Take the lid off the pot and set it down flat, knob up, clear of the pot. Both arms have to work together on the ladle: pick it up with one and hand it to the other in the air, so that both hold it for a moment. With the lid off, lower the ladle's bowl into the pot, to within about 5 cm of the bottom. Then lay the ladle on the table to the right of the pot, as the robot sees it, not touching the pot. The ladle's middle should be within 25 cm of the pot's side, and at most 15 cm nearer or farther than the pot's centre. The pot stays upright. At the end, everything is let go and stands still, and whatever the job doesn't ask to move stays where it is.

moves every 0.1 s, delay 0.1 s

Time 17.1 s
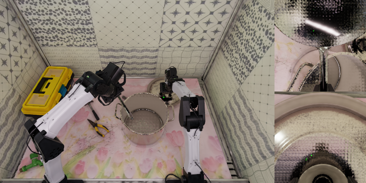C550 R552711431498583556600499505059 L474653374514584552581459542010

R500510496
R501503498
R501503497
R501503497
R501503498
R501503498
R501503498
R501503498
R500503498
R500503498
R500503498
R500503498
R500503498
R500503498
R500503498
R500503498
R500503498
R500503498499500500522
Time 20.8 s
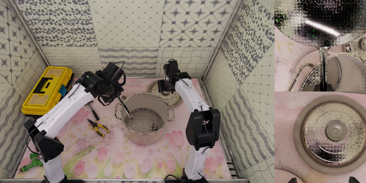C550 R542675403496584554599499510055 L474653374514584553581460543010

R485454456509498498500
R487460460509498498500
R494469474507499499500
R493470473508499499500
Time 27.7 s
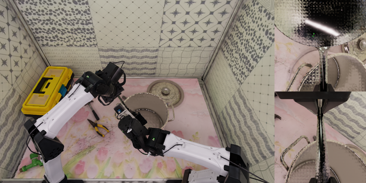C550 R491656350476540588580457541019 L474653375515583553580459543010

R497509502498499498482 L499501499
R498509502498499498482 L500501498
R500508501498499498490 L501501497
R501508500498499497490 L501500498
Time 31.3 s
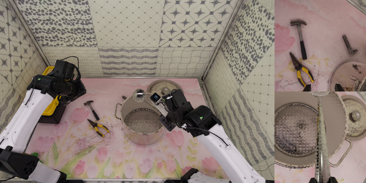C550 R533652343489584553571469564019 L432651373512584553586465536030

R498538496468490489490 L502501503
R495537498470491490490 L502501502
R494536499472492491490 L501501502
R496527493478494495490
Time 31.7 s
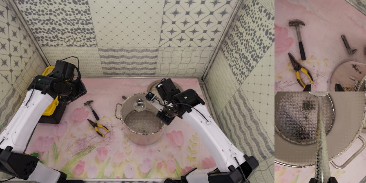C550 R532660347495594534564477573019 L433651374513583554586464535030

R496524492479495496490
R497521491481495496490
R495521494481496496490
R497521490482496497490
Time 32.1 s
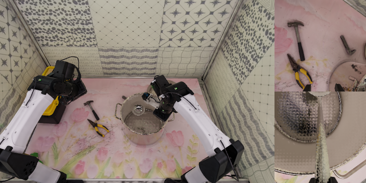C550 R530665351498597524561482577019 L433651374513583554586463535030

R499519488482497497490
R500516487483497498490
R499515488484497498490
R498517487484497498490
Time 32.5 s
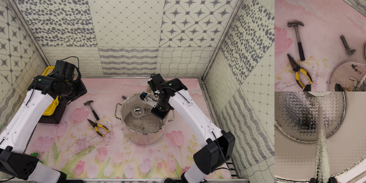C550 R529668353500598518559486579019 L433651374513583554586463535030

R498518486483498497490
R498517487483498497490
R499516486484498498490
R500513483485498498490
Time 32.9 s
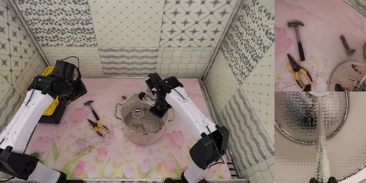C550 R528670355502599514558488580019 L433651374513583554586463535030

R502511481486498499490
R502510481487498499490
R502510482487498499490
R502510482487499499490
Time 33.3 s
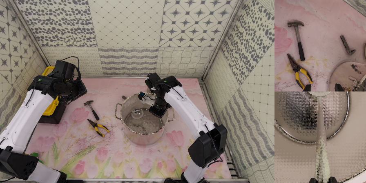C550 R527671355502599512558489581019 L433651374513583554586463535030

R502509483488499499490
R502506486491499499490
R502502490494499499490
R502501493497500499490
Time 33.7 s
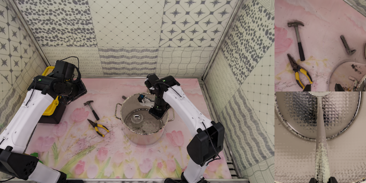C550 R527673352502600504557496582019 L433651374513583554586463535030

R502500497
hold
hold
hold
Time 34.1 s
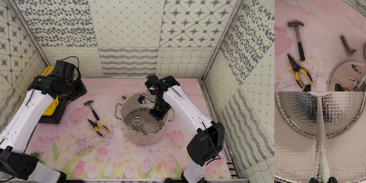C550 R528673351503600501557497582019 L433651374513583554586463535030

hold
R510485497506502504490
R520469494512504509490
R529455489518505513490
R531446486521505516490
R529449485521503517490
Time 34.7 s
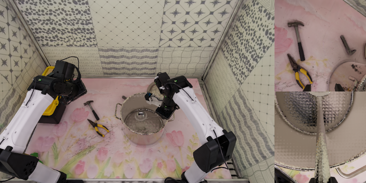C550 R535665349496599511563494578019 L433651374513583554586463535030

R526457488519501517490
R527468492517500517490
R527473495518499517490
R529482500519500516490
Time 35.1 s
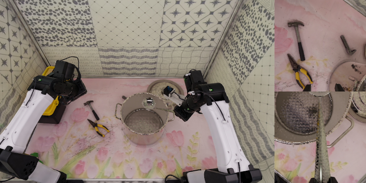C550 R550650344481593533572491569019 L433651374513583554586464535030

R529487504521500515490
R516490508518497511490
R514497513518498509490
R516503517519499508490
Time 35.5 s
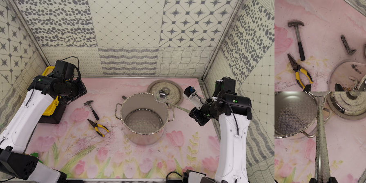C550 R561649343474585546578491562019 L433651374513583554586464535030

R520506515518502508490
R523508517518505506490
R521510519519505505490
R521514518518505504490
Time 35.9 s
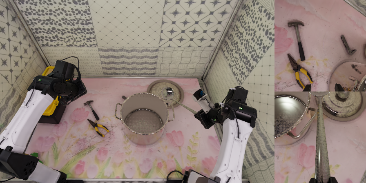C550 R569655345473580554585492553019 L433651374513583554586464535030

R523517518517507504490
R522519519517507503490
R521521518517508503490
R520522517516509503490
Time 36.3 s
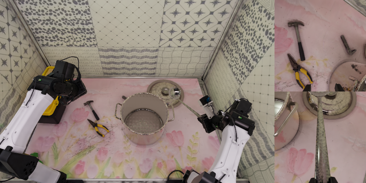C550 R577666347476574562590494543019 L433651374513583554586464535030

R520522516515509503490
R519522516515509503490
R519523515514510502490
R518524514514510502490
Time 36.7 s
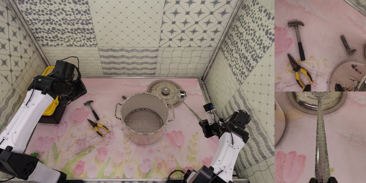C550 R584681348481570569595497530019 L433651374513583554586464535030

R518523513513510502490
R517524512513510502490
R516526512512510502490
R515529511511510502490
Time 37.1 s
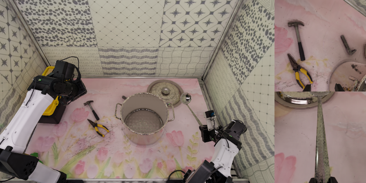C550 R588693347486567573598500519019 L433651374513583554586464535030

R514529510511509501490
R513527510511508499490
R512523511510506498490
R511510511510504496490
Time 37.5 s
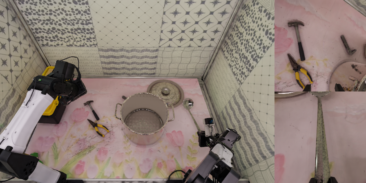C550 R589708347489566575599506509019 L433651374513583554586464535030

R511505512510503495490
R510503511510502494490
R507508508508501496490
R505508506506501497490
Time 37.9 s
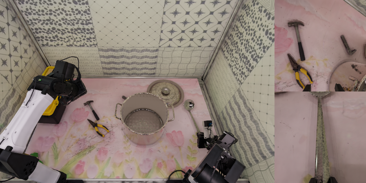C550 R591715348492563577600505506019 L433651374513583554586464535030

R505502506507501496490
R503501505506501497490
R502503504505501497490
R501504503504501498490
